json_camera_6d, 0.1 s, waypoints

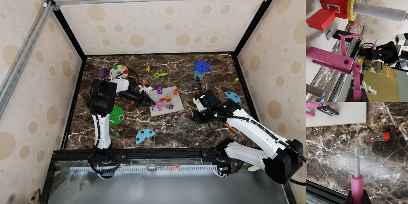R 223 90 855, -27 27 92, 95 -7 30, 12. L 1 12 929, 92 38 4, 25 -53 -81, 9. Camera 923, -2 -47 -88
{"right": {"position": [0.223, 0.090, 0.855], "rotation": [-0.146, -0.961, 0.234, 0.950, -0.070, 0.303], "gripper": 0.012}, "left": {"position": [0.001, 0.012, 0.929], "rotation": [0.288, -0.761, 0.582, 0.251, -0.526, -0.813], "gripper": 0.009}}

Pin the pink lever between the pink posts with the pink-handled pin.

{"right": {"position": [0.223, 0.090, 0.855], "rotation": [-0.147, -0.962, 0.232, 0.951, -0.073, 0.301], "gripper": 0.000}, "left": {"position": [-0.002, 0.011, 0.932], "rotation": [0.286, -0.757, 0.587, 0.253, -0.531, -0.809], "gripper": 0.000}}
